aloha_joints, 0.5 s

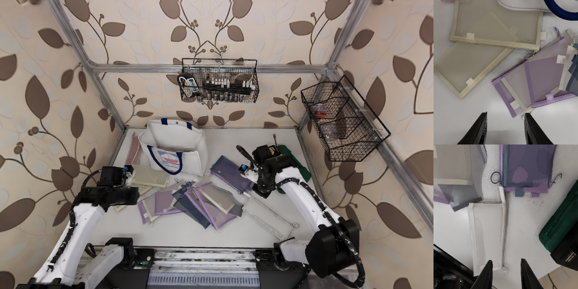R joints 19 76 66 -71 4 -34, 234 -236 162, 16 -1 -99, 79 -60 13, 29. L joints 0 51 46 -61 0 1, 208 303 152, 41 0 -91, -2 -100 -1, 40. Camera -122 -57 896, 63 1 -78, 1 -100 -1
[-0.005, 0.896, 0.797, -1.058, 0.003, 0.014, 0.43, 0.328, 1.326, 1.148, -1.247, 0.065, -0.602, 0.31]

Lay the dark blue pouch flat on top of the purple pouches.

[-0.005, 0.896, 0.797, -1.058, 0.003, 0.014, 0.42, 0.323, 1.307, 1.137, -1.251, 0.053, -0.606, 0.32]
